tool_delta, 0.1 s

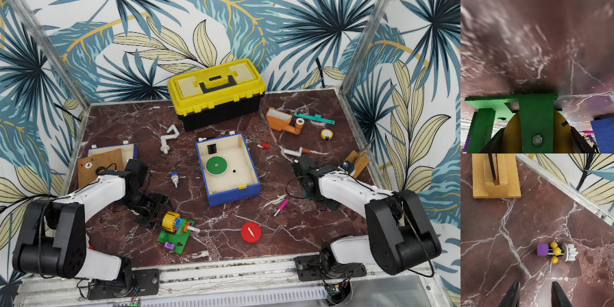R 338 821 371, 65 72 24, 56 -24 -79, 32. L -214 840 297, 50 86 -13, 32 -5 95, 59. Camera 882, -1 84 55, 100 1 0

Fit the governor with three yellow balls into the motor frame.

R506503499499505502500 L500500500500500500459
